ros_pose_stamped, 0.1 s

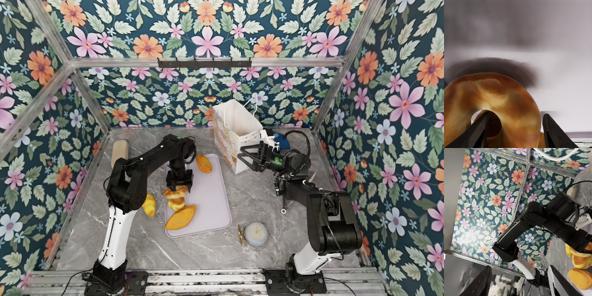R 341 -129 296, 24 96 14, 29 7 -96, 61. L 339 113 43, -29 -3 -96, 3 -100 2, 58. Camera -124 -52 893, 63 -1 -77, -1 -100 0
right_pose: {position: {x: 0.3413, y: -0.1293, z: 0.2962}, orientation: {x: -0.656, y: -0.005, z: -0.192, w: 0.730}}
right_gripper: {position: 0.0613}
left_pose: {position: {x: 0.3394, y: 0.1135, z: 0.0430}, orientation: {x: 0.989, y: 0.013, z: -0.145, w: 0.011}}
left_gripper: {position: 0.0579}

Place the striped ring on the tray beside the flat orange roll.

right_pose: {position: {x: 0.3415, y: -0.1293, z: 0.2964}, orientation: {x: -0.656, y: -0.004, z: -0.192, w: 0.730}}
right_gripper: {position: 0.0604}
left_pose: {position: {x: 0.3373, y: 0.1154, z: 0.0429}, orientation: {x: 0.988, y: 0.018, z: -0.152, w: 0.005}}
left_gripper: {position: 0.0582}
